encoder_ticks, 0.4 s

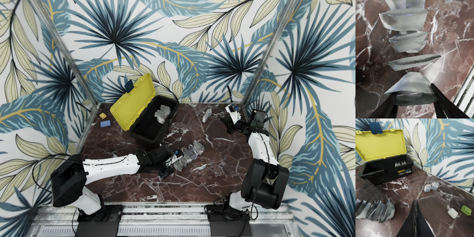R joints -20 85 61 -16 -54 -35, 401 -301 235, 69 62 -38, 67 -74 0, 0. L joints -59 92 56 -26 -1 -1, 197 -19 84, 25 -39 -89, -85 -53 0, 56. Camera -118 -58 894, 62 -1 -78, -1 -100 0
1820,3014,2739,1863,1431,1648,0,1375,3098,2688,1754,2031,2032,56

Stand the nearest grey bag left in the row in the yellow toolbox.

1820,3014,2739,1863,1431,1648,0,1481,2977,2819,1590,2077,2102,40
